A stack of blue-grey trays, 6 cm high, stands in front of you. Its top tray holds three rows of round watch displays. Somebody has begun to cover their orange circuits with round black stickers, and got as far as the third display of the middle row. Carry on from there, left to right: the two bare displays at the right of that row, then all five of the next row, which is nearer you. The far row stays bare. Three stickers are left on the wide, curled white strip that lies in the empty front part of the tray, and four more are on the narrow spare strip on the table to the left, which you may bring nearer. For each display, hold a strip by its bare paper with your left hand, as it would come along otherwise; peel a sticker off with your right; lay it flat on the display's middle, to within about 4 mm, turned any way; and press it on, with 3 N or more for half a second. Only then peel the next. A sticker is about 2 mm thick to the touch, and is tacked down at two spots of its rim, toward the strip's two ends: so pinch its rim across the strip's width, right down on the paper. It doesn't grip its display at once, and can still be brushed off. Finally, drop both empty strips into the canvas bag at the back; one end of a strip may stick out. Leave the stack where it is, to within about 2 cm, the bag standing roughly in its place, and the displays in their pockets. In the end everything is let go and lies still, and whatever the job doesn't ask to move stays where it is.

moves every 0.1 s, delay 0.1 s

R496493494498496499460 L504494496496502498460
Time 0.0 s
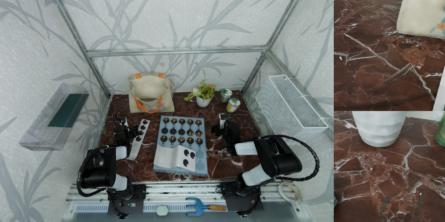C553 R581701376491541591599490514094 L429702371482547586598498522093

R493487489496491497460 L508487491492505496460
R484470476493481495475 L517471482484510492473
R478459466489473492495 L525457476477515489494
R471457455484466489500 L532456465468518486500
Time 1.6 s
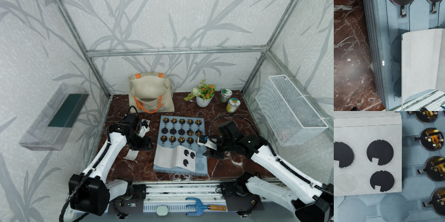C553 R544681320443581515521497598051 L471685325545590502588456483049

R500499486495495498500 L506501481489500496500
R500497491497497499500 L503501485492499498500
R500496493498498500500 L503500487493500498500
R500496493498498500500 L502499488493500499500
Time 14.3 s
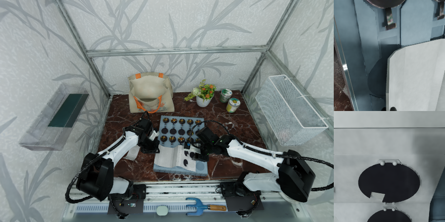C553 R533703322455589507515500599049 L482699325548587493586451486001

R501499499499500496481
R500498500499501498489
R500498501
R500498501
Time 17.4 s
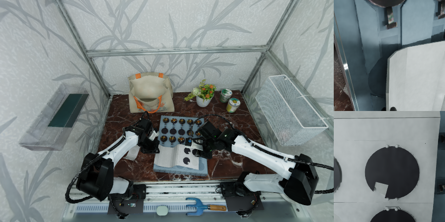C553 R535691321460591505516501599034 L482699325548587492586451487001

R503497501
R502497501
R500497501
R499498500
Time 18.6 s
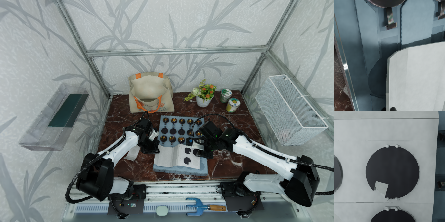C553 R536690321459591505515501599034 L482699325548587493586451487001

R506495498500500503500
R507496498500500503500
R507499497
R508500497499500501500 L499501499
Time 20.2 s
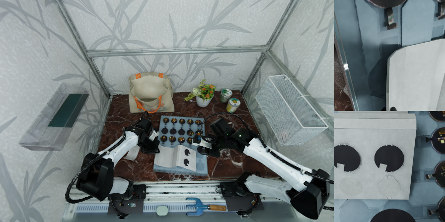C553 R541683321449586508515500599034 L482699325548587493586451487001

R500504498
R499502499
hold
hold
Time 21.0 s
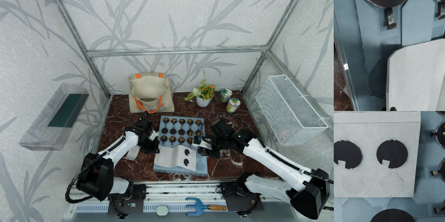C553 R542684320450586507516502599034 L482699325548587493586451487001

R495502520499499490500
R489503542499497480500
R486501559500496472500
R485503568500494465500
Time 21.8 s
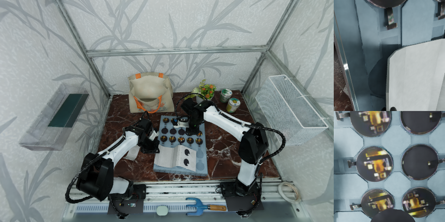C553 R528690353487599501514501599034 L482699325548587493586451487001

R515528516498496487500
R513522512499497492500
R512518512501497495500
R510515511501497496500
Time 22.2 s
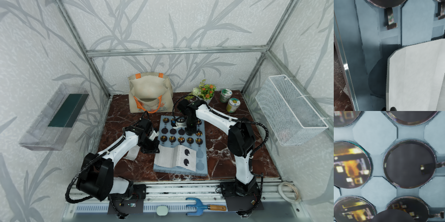C553 R530698357498600497512503599034 L482699325548587493586451487001

R510514508501497497500
R508511506500497496500
R508509504500498496500
R506506503500498496500
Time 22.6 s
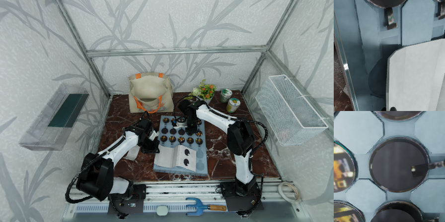C553 R531701359498600498511502599034 L482699325548587493586451487001

R506505502500498497500
R507504502500498496500
R507505501499498496500
R507504501499498497500
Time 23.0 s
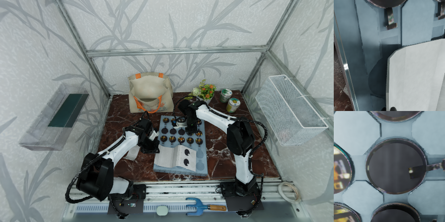C553 R532701359499600499511501599034 L482699325548587493586451487001

R505503500
R503500499
R502499498
R501499498
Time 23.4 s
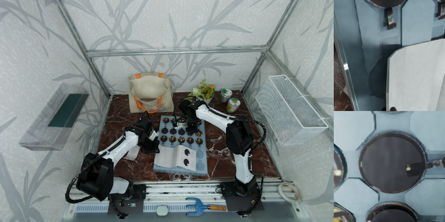C553 R533702360501600499510501600034 L482699325548587493586451487001

R501499498
hold
hold
hold
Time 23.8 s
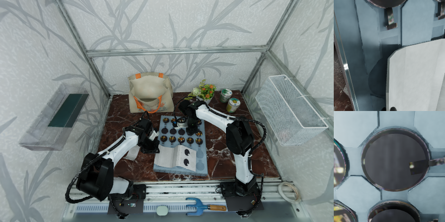C553 R533702359501600498509502600034 L482699325548587493586451487001

hold
R500500500
R501501501
R501502501
R501502501
R501502501
R500502501
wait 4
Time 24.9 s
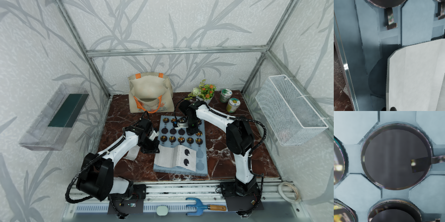C553 R534703359502600497509502600034 L482699325548587493586451487001

hold
hold
hold
hold
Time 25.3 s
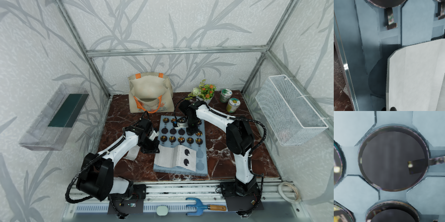C553 R534703360501600498509502600034 L482699325548587493586451487001

hold
R500500499500500500514
R500500499500500500509
R500500499500500500505
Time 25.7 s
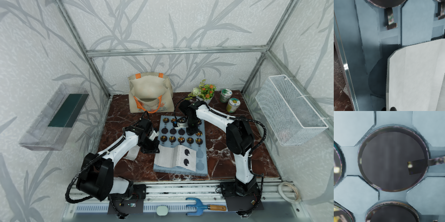C553 R534703360501600498509502600042 L482699325548587493586451487001

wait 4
R500495500
R500490500
R499490500
R499490500
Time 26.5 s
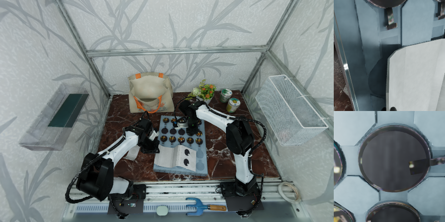C553 R534703359501600498509502600044 L482699325548587493586451487001

R498490501501500500464
R499492500500500500464
R499492500500500500481
R499493500
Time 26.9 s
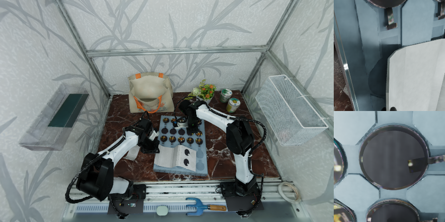C553 R534703360501600498509502600007 L482699325548587493586451487001

R499493500
R499495500
R500504500
R500512499
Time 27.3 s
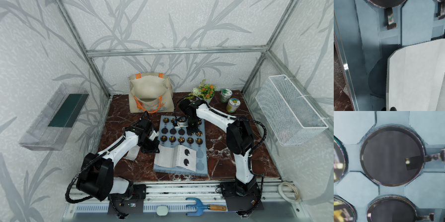C553 R533701360501600498509502600006 L482699325548587493586451487001

R500518500
R500523499
R499519501
R498514502
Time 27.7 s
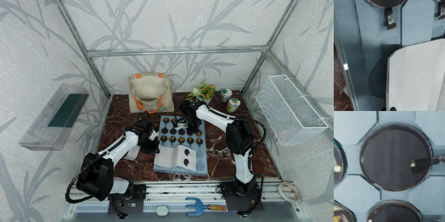C553 R534704359502600498509502600006 L482699325548587493586451487001

R499512502
R499512502
R498512502
R498512502
R498512502
R499512502
R499512502
R499512501
R499512501
R499512501
R499512501
R499512501
R499500501
R499489501
R497469489502501510500
R495450475503502518500
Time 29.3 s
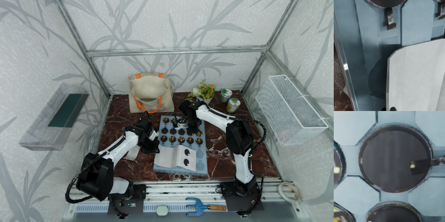C553 R534703359501600498509502600006 L482699325548587493586451487001

R494446449504503528500
R489445435506503536500
R485464424505504536540
R477480423504503535540
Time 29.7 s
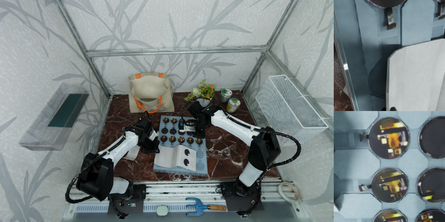C553 R536689343478598502511501599015 L482699325548587493586451487001

R474491425504503532526
R475493429503504530505
R472495449503505526500
R469499466502506523500
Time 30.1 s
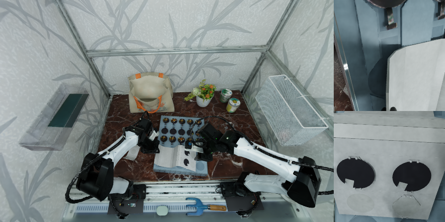C553 R533689314454589504509501600049 L482699325548587493586451487001

R467508489501507516500
R467515502501507511500
R472509511503507508500
R477505512503505507500
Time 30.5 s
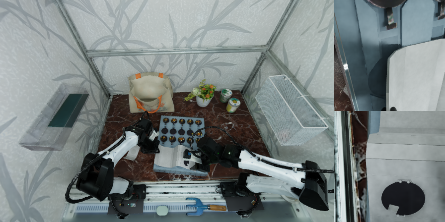C553 R527694307445583504511503599049 L482699325548587493586451487001

R482501510504504506500
R485501508503503506500
R489501506503502504500
R492499505502502504500
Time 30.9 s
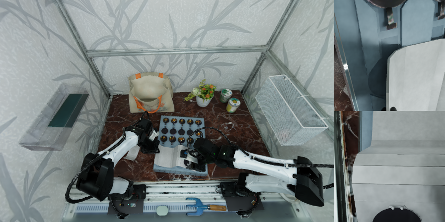C553 R523696308443582506513502599049 L482699325548587493586451487001

R493497504502502503500
R494498504502502503500
R494498504502502503500
R494498504502502503500
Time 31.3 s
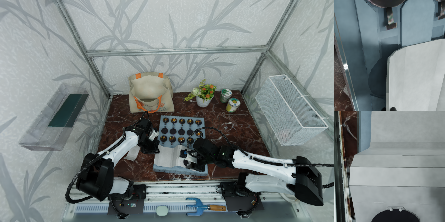C553 R522696309442581506514502599049 L482699325548587493586451487001

R495499503502501502500
R497499502
hold
hold
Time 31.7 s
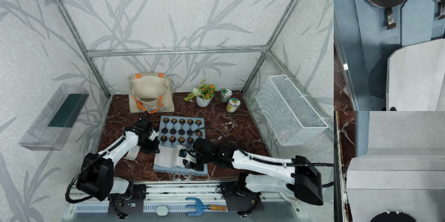C553 R521696309440580508515501599049 L482699325548587493586451487001

hold
hold
hold
R501501499500500500481
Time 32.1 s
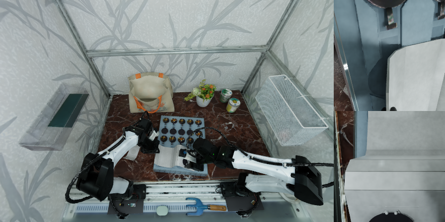C553 R521696310440580509515500599049 L482699325548587493586451487001

R501501499500500500481
R501501499499500500489
hold
hold
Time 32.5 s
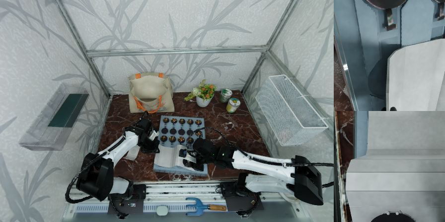C553 R521696310440580509515500599034 L482699325548587493586451487001

hold
R505494499499500500506
R509489498
R513482497
R516476496500499501500
R516471497500499502500
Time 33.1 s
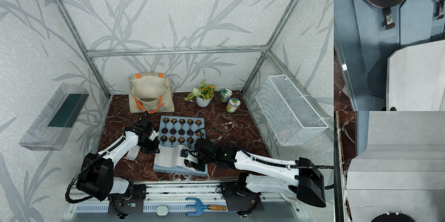C553 R523694309441580509515501599034 L483699325549587492586451487001

R516468497500499503500
R514471498500499503500 L497502501
R513475498 L496503501501500503500
R508484497 L498501500
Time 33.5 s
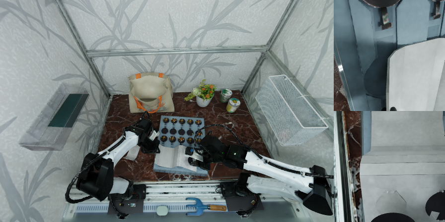C553 R527687309438578510517501599034 L483699325549587492586450487001

R504490497 L499501500
R502492498
R500491500
R499491500502498502500
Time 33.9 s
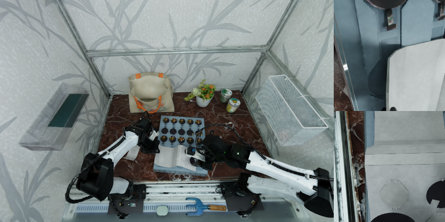C553 R529686308439579508516502599034 L482699325548587493586452487001

R499490501502498502500
R499491501502498502500
R499493501
R500497500
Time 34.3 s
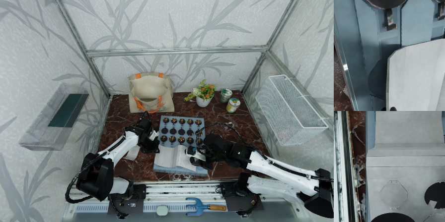C553 R529684308438578509515501599034 L482699325548587493586452487001

hold
hold
hold
hold
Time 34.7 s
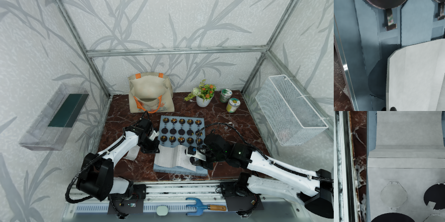C553 R529683308437577508514501599034 L482699325548587493586452487001

R503501510499500495500
R507502520498500491500
R514505541497499480500
R521509554496497471500
R528513563495494463500
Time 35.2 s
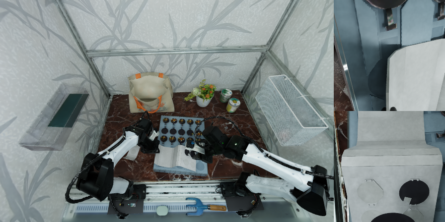C553 R530682318446584509517501598034 L482699325548587493586452487001

R534516564494493458500
R539520558493492456500
R542523552492492456500
R541531537492493466500
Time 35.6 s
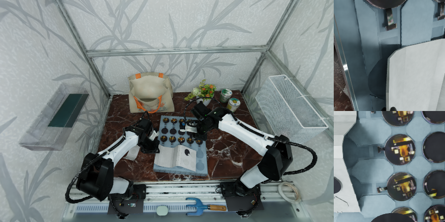C553 R534684344476597506515498599034 L482699325548587493586452486001

R538537527493495476500
R533540516495496485500
R524540514496497490500
R516537510497497493500
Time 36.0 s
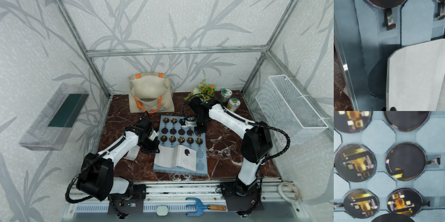C553 R543692355496600501512499599034 L482699325548587493586452486001

R512534506497497495500
R511529503497498495500
R510525502498498496500
R508521500497499496500
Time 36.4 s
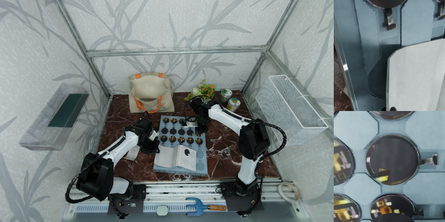C553 R546698359497600501510499599034 L482699325548587493586452486001

R507519496497499495500
R507516495496499495500
R507515493496500495500
R507515493496500495500
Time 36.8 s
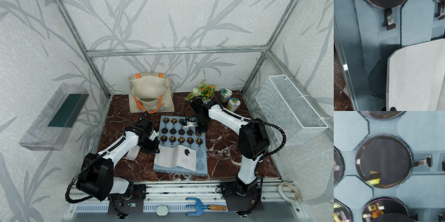C553 R546700360497600503510498599034 L482699325548587493586452486001

R507515493496500495500
R506513493496500495500
R504508496497500497500
R502503497
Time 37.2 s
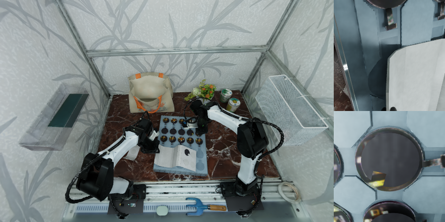C553 R547703359500600500510500600034 L482699325548587493586452486001

R501500498
R500499497
R500499498
R501499498
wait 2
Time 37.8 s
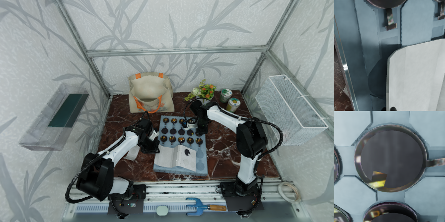C553 R548703358501600499510501600034 L482699325548588493586452486001

hold
hold
hold
hold
R499499500500500500514
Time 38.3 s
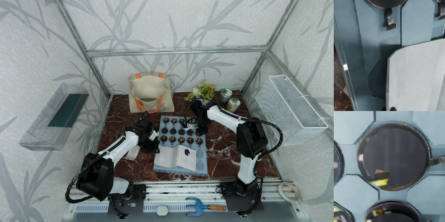C553 R548703358502600498510501600034 L482700325548588493586452486001

R499499500500500500509
R499499501500500500505
hold
hold
